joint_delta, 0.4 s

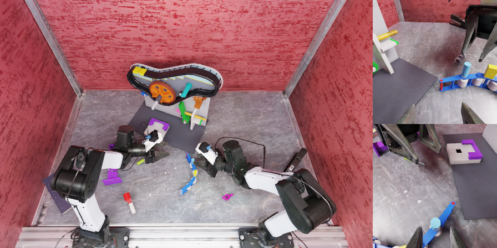R joints 29 87 30 23 -31 -19, 287 -58 93, 39 78 -50, 90 -44 1, 30. L joints -12 103 40 29 59 30, 334 80 100, 21 -93 -29, -98 -22 0, 51. Camera -132 21 962, 57 -3 -82, -1 -100 3

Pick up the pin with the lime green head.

R489467515440482485501 L565394485273386570501
